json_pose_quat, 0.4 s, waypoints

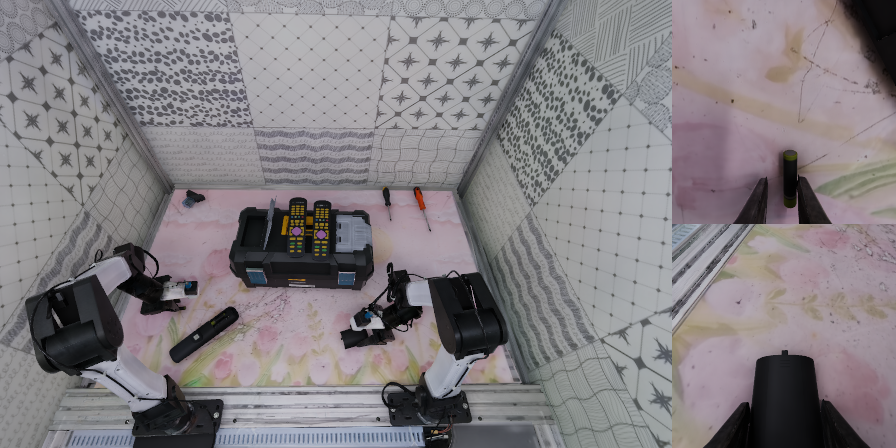R 184 -143 15, -20 77 -60, 97 25 0, 50. L 281 388 25, 4 -21 -98, -99 -10 -2, 18. Camera -86 -51 896, 60 -4 -80, -3 -100 2
{"right": {"position": [0.184, -0.143, 0.015], "rotation": [0.354, -0.547, -0.708, -0.272], "gripper": 0.050}, "left": {"position": [0.281, 0.388, 0.025], "rotation": [0.066, 0.737, -0.667, 0.088], "gripper": 0.018}}

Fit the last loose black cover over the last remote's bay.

{"right": {"position": [0.185, -0.143, 0.015], "rotation": [0.353, -0.545, -0.711, -0.270], "gripper": 0.030}, "left": {"position": [0.277, 0.384, 0.031], "rotation": [0.077, 0.738, -0.666, 0.083], "gripper": 0.000}}
